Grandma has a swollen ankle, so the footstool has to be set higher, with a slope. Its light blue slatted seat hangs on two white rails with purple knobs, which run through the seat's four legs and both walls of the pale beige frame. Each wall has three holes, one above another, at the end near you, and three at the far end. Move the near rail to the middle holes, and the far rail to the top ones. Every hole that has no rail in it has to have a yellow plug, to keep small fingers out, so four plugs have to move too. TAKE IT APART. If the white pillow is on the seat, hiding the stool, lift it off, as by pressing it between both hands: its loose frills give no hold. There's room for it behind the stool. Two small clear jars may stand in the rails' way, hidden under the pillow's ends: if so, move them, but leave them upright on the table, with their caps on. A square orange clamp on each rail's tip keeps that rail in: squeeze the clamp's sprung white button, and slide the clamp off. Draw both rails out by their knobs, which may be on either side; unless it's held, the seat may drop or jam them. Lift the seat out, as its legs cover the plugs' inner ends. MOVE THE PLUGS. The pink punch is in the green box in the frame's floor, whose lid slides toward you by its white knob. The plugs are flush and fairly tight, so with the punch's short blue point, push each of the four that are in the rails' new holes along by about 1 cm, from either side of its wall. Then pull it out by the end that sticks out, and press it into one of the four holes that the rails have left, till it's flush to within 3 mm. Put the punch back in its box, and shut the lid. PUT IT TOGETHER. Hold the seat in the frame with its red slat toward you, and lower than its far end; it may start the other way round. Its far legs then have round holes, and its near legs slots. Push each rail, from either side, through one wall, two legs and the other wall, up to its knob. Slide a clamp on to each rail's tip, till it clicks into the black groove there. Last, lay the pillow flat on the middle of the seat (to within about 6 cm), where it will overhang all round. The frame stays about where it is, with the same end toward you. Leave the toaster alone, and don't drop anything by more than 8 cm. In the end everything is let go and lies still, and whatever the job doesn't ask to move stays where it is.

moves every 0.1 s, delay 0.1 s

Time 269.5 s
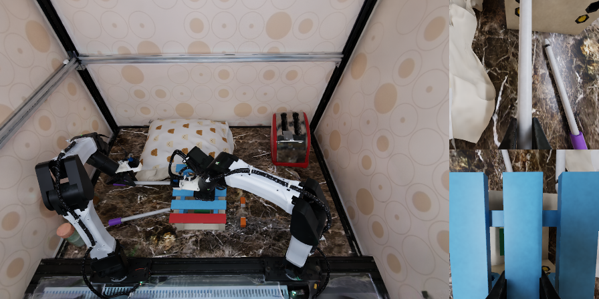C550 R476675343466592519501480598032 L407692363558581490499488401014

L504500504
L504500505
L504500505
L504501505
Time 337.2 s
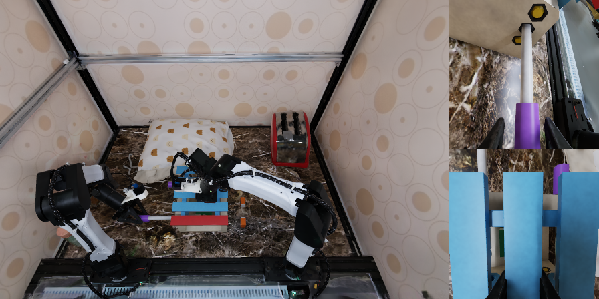C550 R478676342465592519499479598032 L422699328575558469501452412041

L493498498496500497500
L496497497497501498500
L498497497496502498500
L498497497496502498500
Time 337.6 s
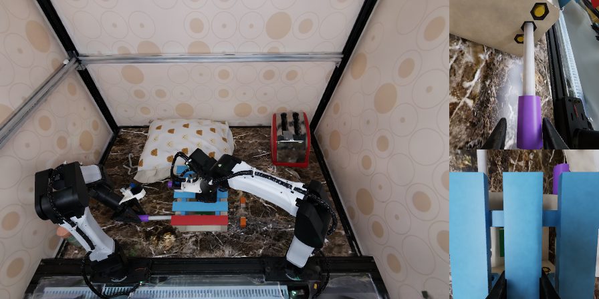C550 R478676342465592519499479598032 L421699328577556470502451413037

L498497497496502498500
L498498497497501499500
L499498497
L499499498
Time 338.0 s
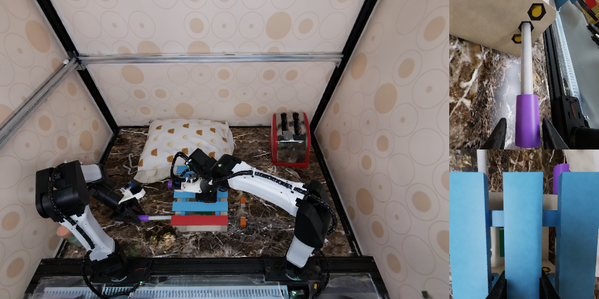C550 R478676342465592519499479598032 L420699328577555468500449414037

hold
hold
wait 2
L500500501500500500495
L500500501500500500495
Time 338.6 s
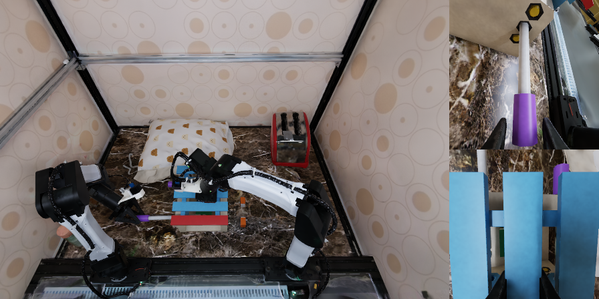C550 R478676342465592519499479598032 L420698327577554467500449414037

L500500501500500500495
L500500500500500500495
L500500500500500500495
L500500500500500500495
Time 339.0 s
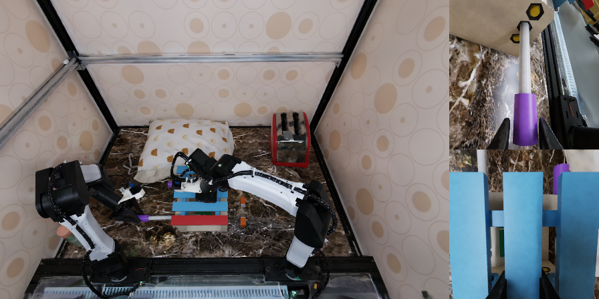C550 R478676342465592519499479598032 L420698327577554467500449414028

L500500500500500500495
L500500500500500500495
L500500500500500500495
L500500500500500500495
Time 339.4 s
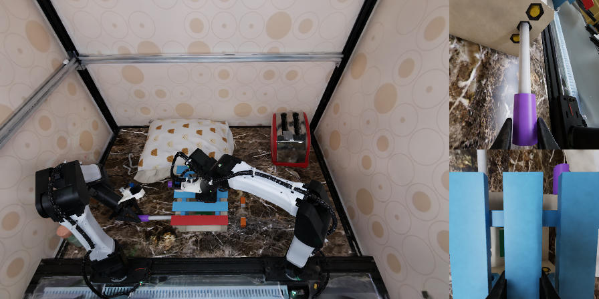C550 R478676342465592519499479598032 L420698327577554467500449414025

L500500500500500500495
L501497500500499499508
L502495499500498498500
L503494500500497497500
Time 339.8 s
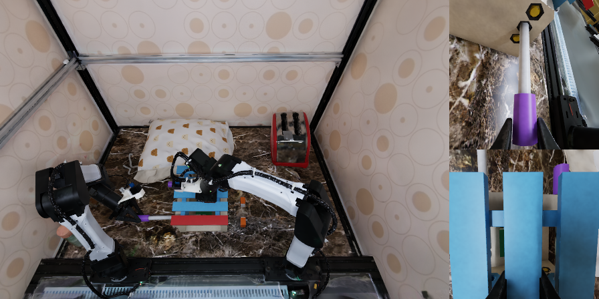C550 R478676342465592519499479598032 L420698327577554467500449414025

L504494500500496497500
L506494501500497497500
L508494501500497497500
L510495501500497497500
L512495500500497497500
L513494501500496497500
L515495501500496497500
L516494501501497497500
L518494502501497497500
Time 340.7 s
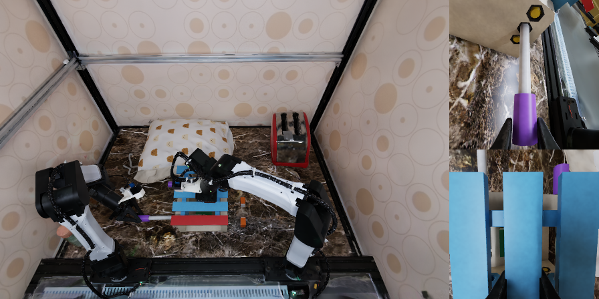C550 R478676342465592519499479598032 L420698327578554467500448415025

L520494501501497497500
L520494501500496496500
L521494501500496495500
L523494501500496495500
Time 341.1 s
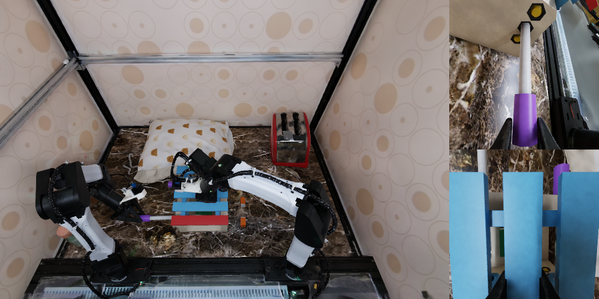C550 R478676342465592519499479598032 L421699327576556467501449414025

L523494501500496495500
L524494501500496495500
L524495501500496494500
L525495501500496493500
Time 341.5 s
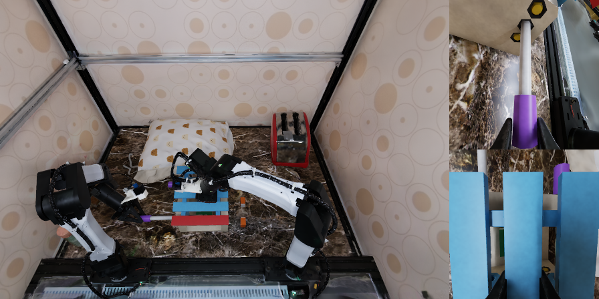C550 R478676342466592519498479598032 L422699327574558467501449414025

L525495501499496493500
L525495501499495492500
L525494501499495492500
L524494501499495491500
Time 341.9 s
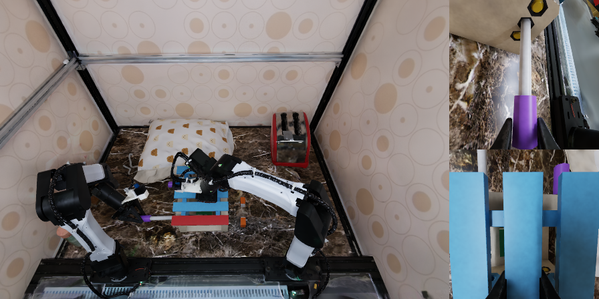C550 R478676342466592519498479598032 L422699327573560466501450414025

L524494501499495491500
L524494501499495491500
L524494501499495491500
L524494501499495491500
L524494501499494491500
L524494501499495491500
L524494501499495491500
L524494501499495491500
L524494501499495491500
L500500500500500500500
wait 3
R500500500500499501490 L501499500500499499500
R501500499 L501498500500498497500
L501497500500497496500
L502496500500497495500
L501495500500496494500
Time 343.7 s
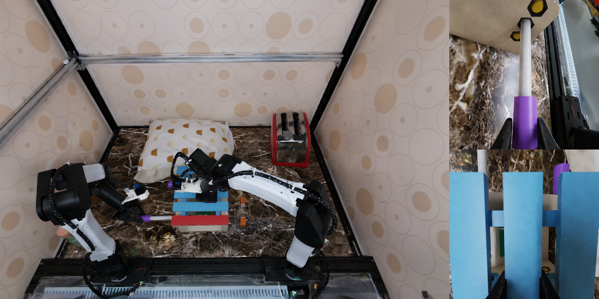C550 R478676342466592519498479598032 L422699327573559466501449414025

L501494499500496494500
L501493499500496493500
L502494499500496494500
L502495499499497494500
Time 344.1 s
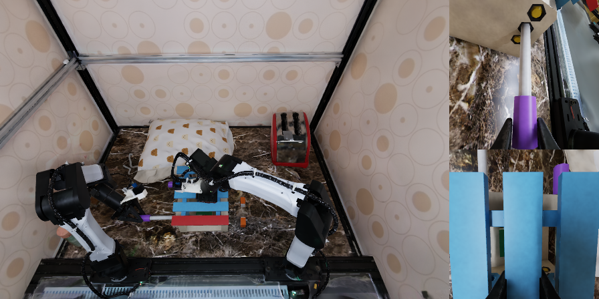C550 R478676342465592519498479598032 L422698327576557468501450414025

L503495499499497495500
L503495498499498496500
L503495498500498497500
L503495498500498497500
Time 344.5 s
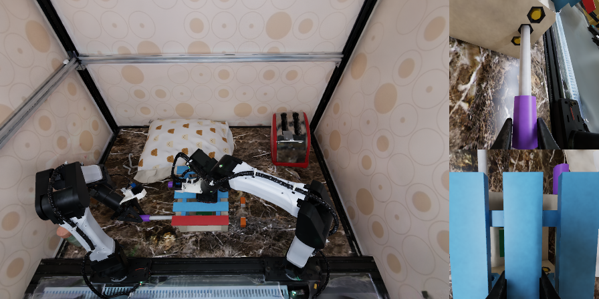C550 R478676342465592519498479598032 L422698327577555469501450414024

L503495498500498497500
L503496499
L503496499
L503497499
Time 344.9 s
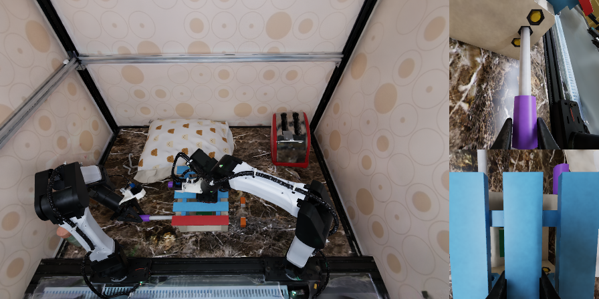C550 R478676342465592519498479598032 L422698327579554470501450414024

L503497499
L502497499
L501497499
L501498499
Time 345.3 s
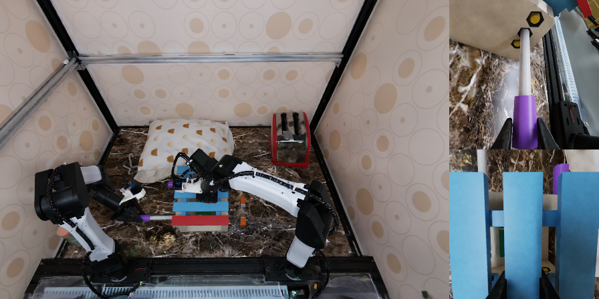C550 R478676342465592519498479598032 L422698327579553470502450414024

L501498499
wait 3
L502498499498500499500
L504497499497500498500
L505496499497499498500
L506495500497498497500
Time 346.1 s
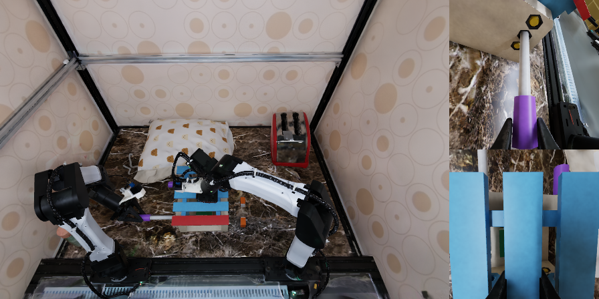C550 R478676342465592519498479598032 L422697327580553471502450414024

L508496500497498497500
L510497500497498498500
L512497500497498498500
L513497501
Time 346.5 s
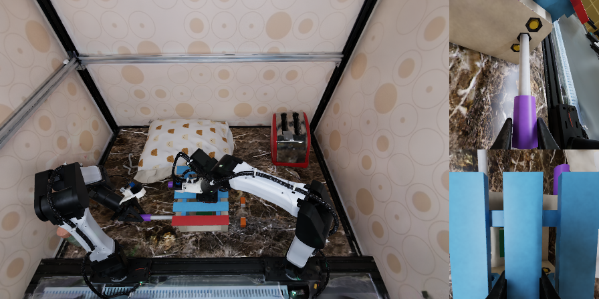C550 R478676342465592519498479598032 L423696327581552471502449414025

L512498502
L513498502
L515498502
L517498503499498497500
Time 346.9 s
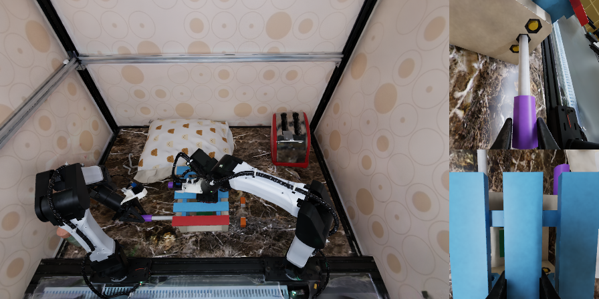C550 R478676342465592519497479598032 L425696327580552470502448415025

L515499504500498498500
L513500504500498499500
L511501504501499500500
L512502503
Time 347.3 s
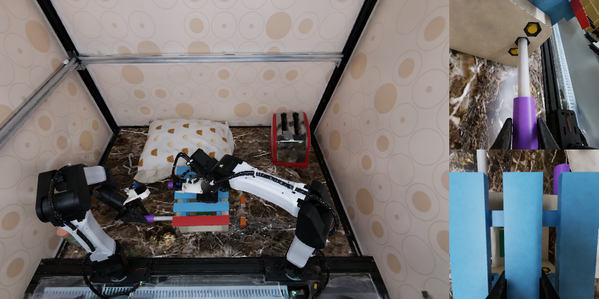C550 R478676342465592519497479598032 L427696326580552469501448415024

L510502503
L507501503
L505501504
L505501504
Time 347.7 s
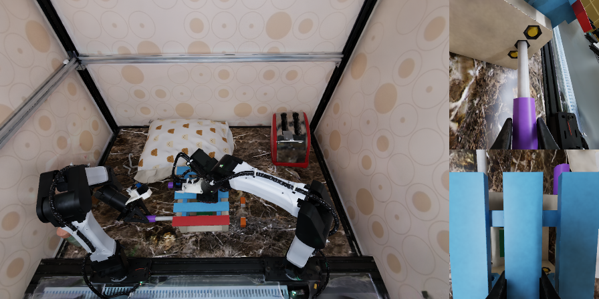C550 R478676342465592519497479598032 L428696326580552469502448415024

L505501504
L505501504
L505501504
L503501503
L500501502
L498502502
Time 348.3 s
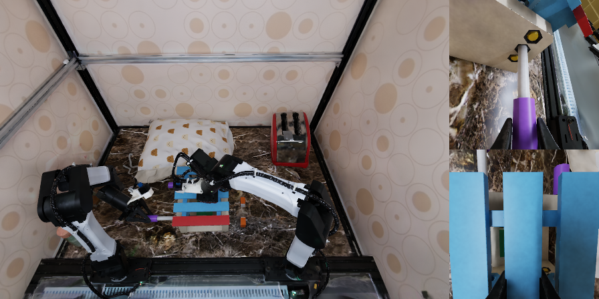C550 R478676342465592519497479598032 L430696327580552469501448415024

L498502502
L498502502
L498502502
L498502502
L499502502
L499502502
L499502502
L499502502
L500503500
L500505498501500502500
L500504498
L499503498
L499501499501500502500
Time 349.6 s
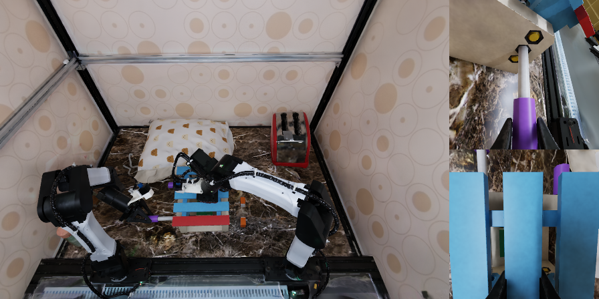C550 R478676342465592519497479598032 L431697326581551471502448415024

L501499499500500501500
L502498500500499500500
L502497501
L504498501
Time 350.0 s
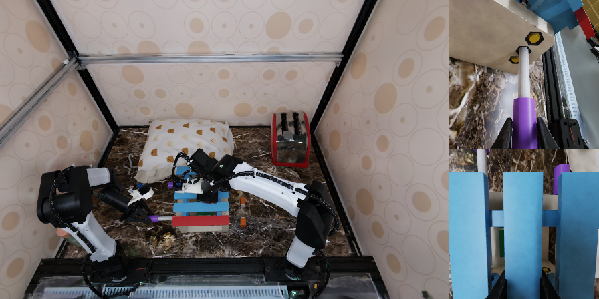C550 R478676342465592519497479598032 L431697327581551472502448414024

L505498500
L507498500
L508499500
L509499500
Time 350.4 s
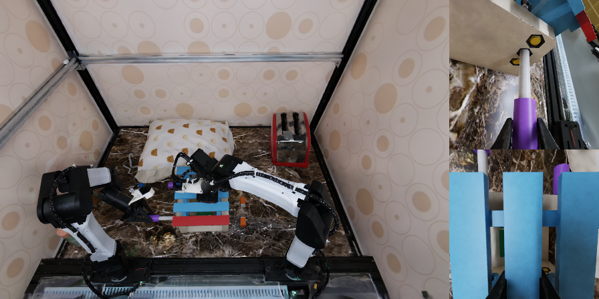C550 R478676342465592519497479598032 L432697327581551472503449414024

L509499499
L508499499
L507498499
L508498499
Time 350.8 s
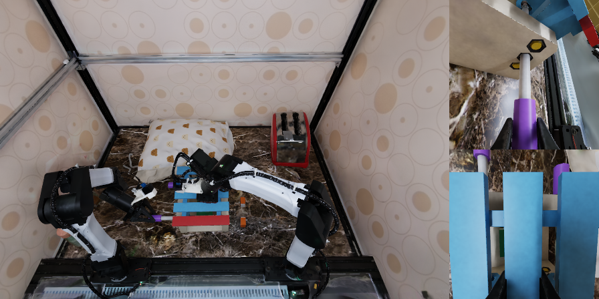C550 R478676342465592519497479598032 L434697327581551472503449414024

L508498499
L509497499
L508497499
L507498499
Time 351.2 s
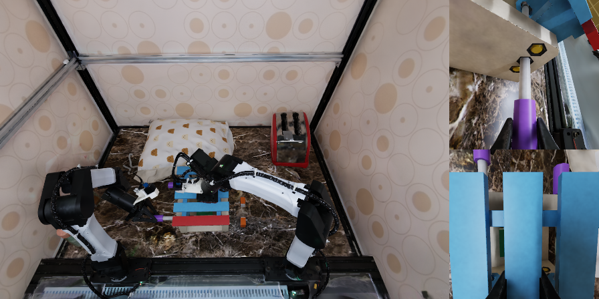C550 R478676342465592519497479598032 L436697327581551472503449414024

L507499498
L507499498499501501500
L506500498
L504500498
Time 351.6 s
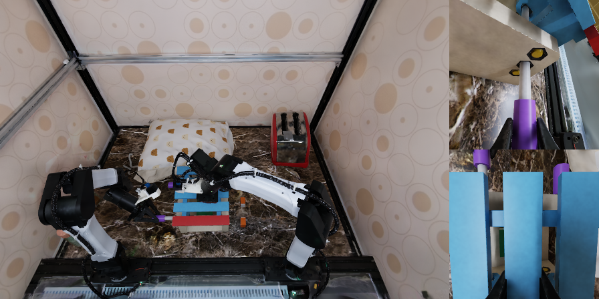C550 R478676342465592519497479598032 L438697327581551472503448414024

L502500497
L501500497
L501499497
L500500497
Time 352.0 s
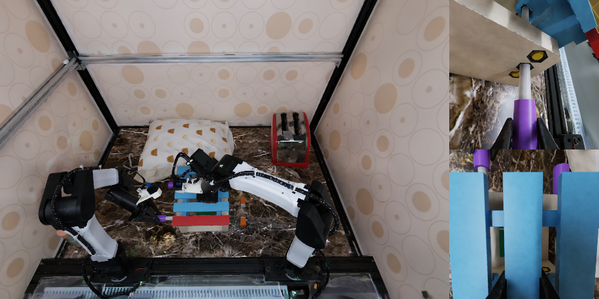C550 R478676342465592519497479598032 L438697327581551472503448414024

L500500497
L500500497
L500500498
L500500497
L500500498
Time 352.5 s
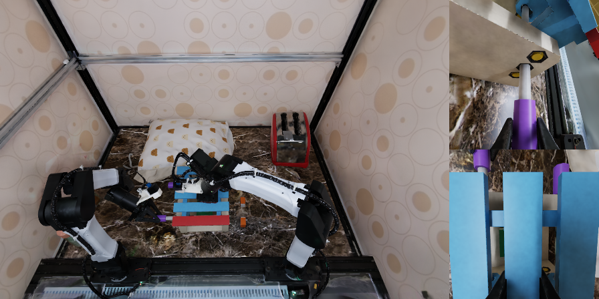C550 R478676342465592519497479598032 L439697327581551472503449414024

L499500498
L499500498
L499500498
L503498499500500499500
L507496501500499497500
L510496501500498496500
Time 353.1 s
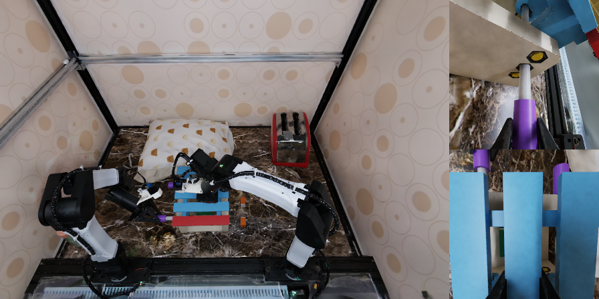C550 R478676342465592519497479598032 L439697327581552472503449414024

L512496501500497496500
L512496501499497495500
L512496502499497495500
L512496502498496494500
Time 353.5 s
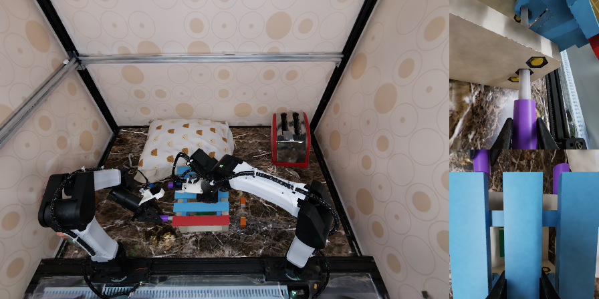C550 R478676342465592519497479598032 L441697327581552472502450413024

L512496502499496494500
L513495502499496494500
L513495502499496494500
L513495502499496494500
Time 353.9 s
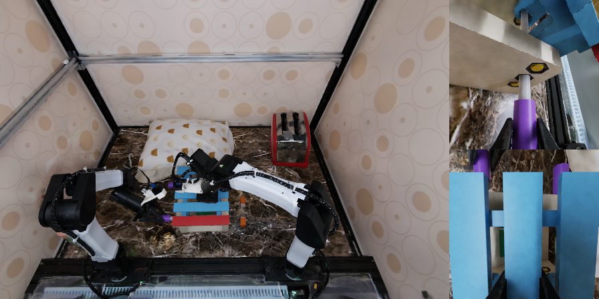C550 R478676342465592519497479598032 L443697327582551472502450414024

L513495502499496493500
L513495502499496493500
L513495502499496493500
L514495502499496493500
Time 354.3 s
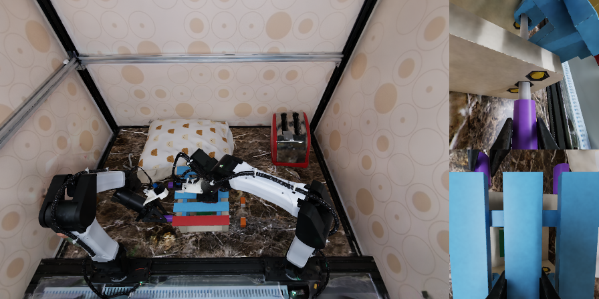C550 R478676342465592519497479598032 L445697327583550473502450414024

L514495502499496493500
L514495502499496494500
L514495502499497495500
L513495502499497495500
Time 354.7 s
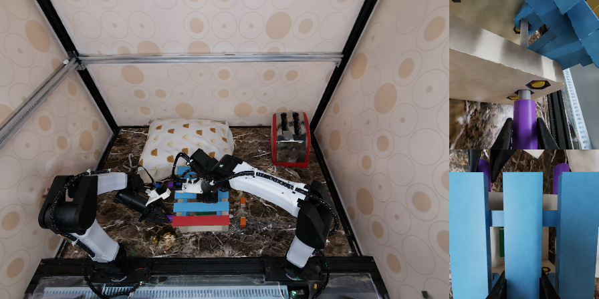C550 R478676342465592519497479598032 L448697327584548474502450413024

L513495501498497495500
L511496501498498495500
L509496500498498496500
L505498499498498497500
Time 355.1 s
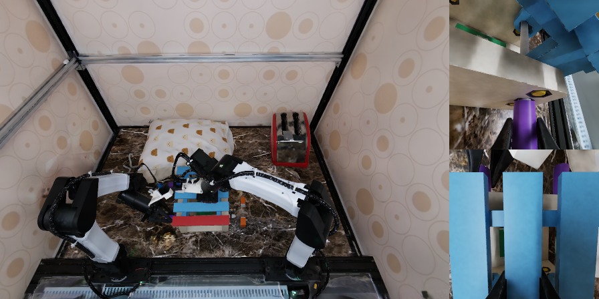C550 R478676342465592519497479598032 L450697327584549474502450413024

L502499499498499498500
L502499498498499498500
L502499498498499498500
L502499498498499497500
L502499499498499498500
L502499498498499498500
L502499499498499498500
L502499498498499498500
L502499499498499498500
L501499499
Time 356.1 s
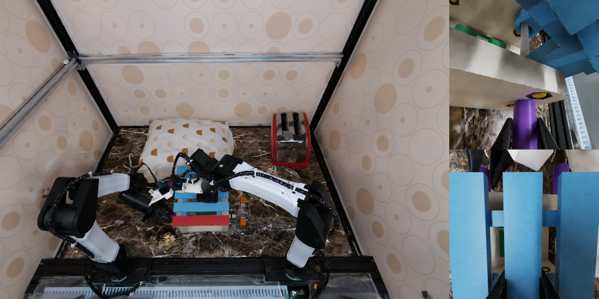C550 R478676342465592519497479598032 L450697327584549475503450413024

L501499498
L501499499
L501499499
L501499499
R500500501500499500514 L501499499
R500500501500499500511 L501499499
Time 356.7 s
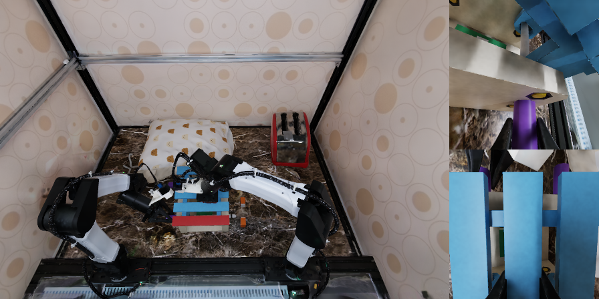C550 R478676342465592519499480598033 L451697327584548475503450413024

R502500500501497498507 L501499499
R513510498502493492500 L501499499
R515512498503493490500 L501499498
R515512498503493490500 L501499499
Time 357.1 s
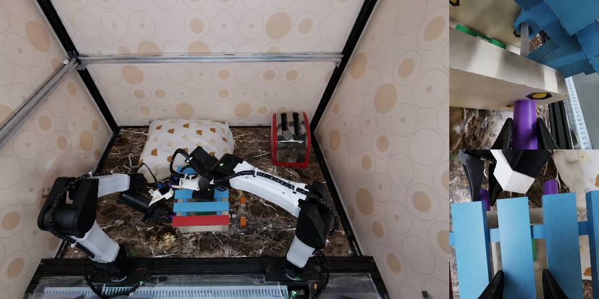C550 R474673342458589519505482598042 L451697327584548475503450413024

R515500496503493490500 L501499499
R514489493502494491500 L501499499
R520479490500495498500 L501499499
R523474488498495505500 L501499499
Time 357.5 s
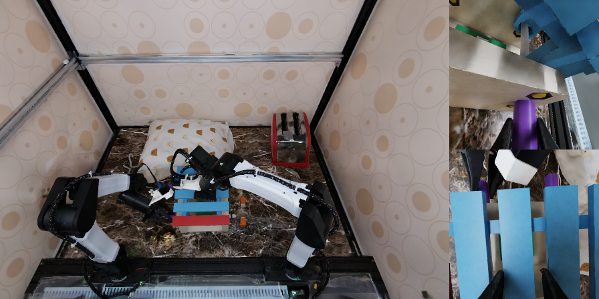C550 R476671342461590520502479598042 L451697327584548475503450413024

R537483485495495511513 L501499499
R545494485493494514513 L501499499
R537504487493494512508 L501499499
R529505488494492514500 L501499499
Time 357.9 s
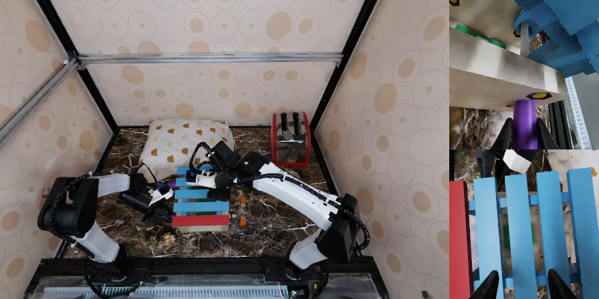C550 R489664340452586519506482598054 L451697327584548475503450413024

R526503488494491517500 L501499499
R528503487494491516500 L501499499
R531500487495491518500 L501499499
R530499485496490520500 L501499499
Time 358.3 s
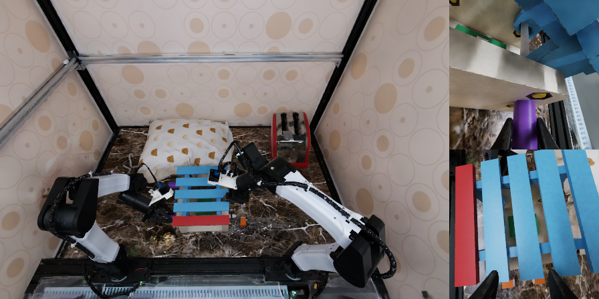C550 R501665338440579515509489599055 L451697327584548475503450413024

R529502484495490518500 L501499499
R526510482495489518500 L501499499
R524518480495488518500 L501499499
R524526478494489517500 L501499499
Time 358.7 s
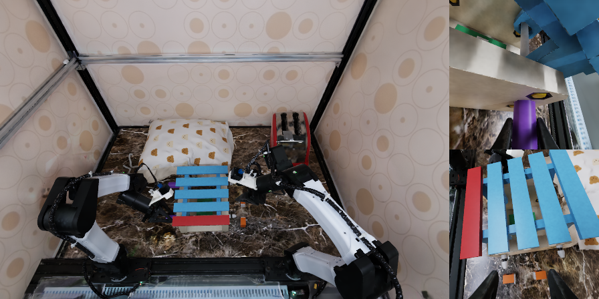C550 R512666338428568513511493599055 L451697327584548475503450413024

R516532479495489514500 L501499499
R507534481498489513500 L501499499
R504539484499490511500 L501499499
R503542489499492510500 L501499499
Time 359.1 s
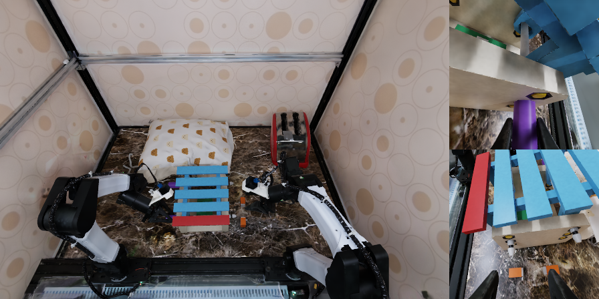C550 R520677335421561507509500600055 L451697327584548475503450413024

R503541493501494509500 L501499499
R502540494502495509500 L501499499
R500526495503495508500 L501499499
R500523496503496508500 L501499499
